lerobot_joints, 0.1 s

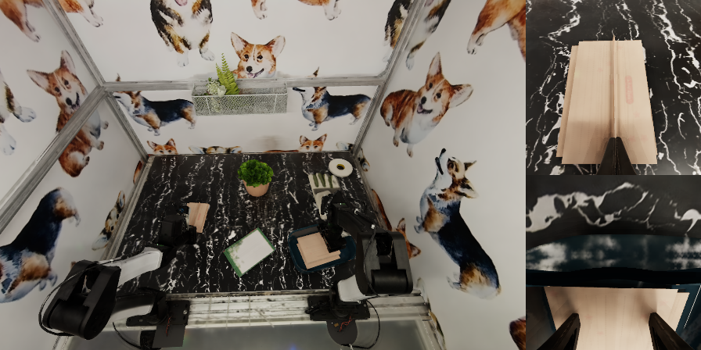R joints -3 84 44 -49 2 74, 222 -315 24, 0 -4 -100, -96 -26 1, 64. L joints -14 74 18 12 -6 -5, 301 247 31, 71 -8 -70, -11 -99 -1, 2. Camera -128 -49 884, 64 -1 -77, -3 -100 -1
{"right_j1.pos": -2.9, "right_j2.pos": 83.7, "right_j3.pos": 43.7, "right_j4.pos": -48.9, "right_j5.pos": 1.6, "right_j6.pos": 73.7, "right_grip.pos": 70, "left_j1.pos": -14.4, "left_j2.pos": 73.8, "left_j3.pos": 17.7, "left_j4.pos": 11.9, "left_j5.pos": -5.7, "left_j6.pos": -5.5, "left_grip.pos": 2}

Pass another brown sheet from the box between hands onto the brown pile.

{"right_j1.pos": -3.2, "right_j2.pos": 85.5, "right_j3.pos": 41.8, "right_j4.pos": -45.0, "right_j5.pos": 1.2, "right_j6.pos": 73.5, "right_grip.pos": 70, "left_j1.pos": -14.3, "left_j2.pos": 74.0, "left_j3.pos": 18.3, "left_j4.pos": 12.1, "left_j5.pos": -6.4, "left_j6.pos": -5.9, "left_grip.pos": 0}
